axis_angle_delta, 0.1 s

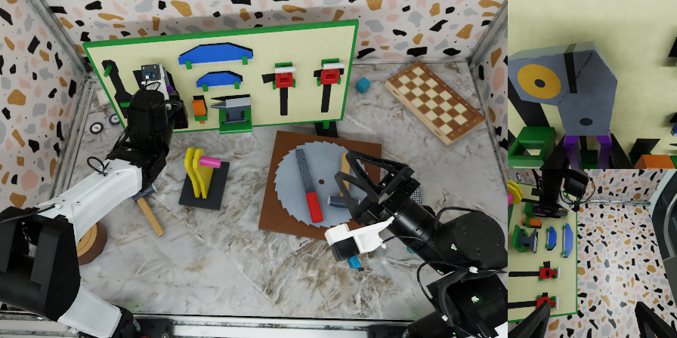R 235 -128 346, 69 72 9, -8 -6 100, 83. L 496 232 193, 92 9 -37, 10 -100 -1, 33. Camera -13 -21 860, 44 7 -90, 3 -100 -6

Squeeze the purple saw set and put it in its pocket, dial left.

right position: 0.0 0.0 0.0; rotation: 0.35 -0.90 -0.27 0.1
left position: -0.1 -0.4 0.1; rotation: -0.65 0.06 -0.76 0.8; gripper: 0.0
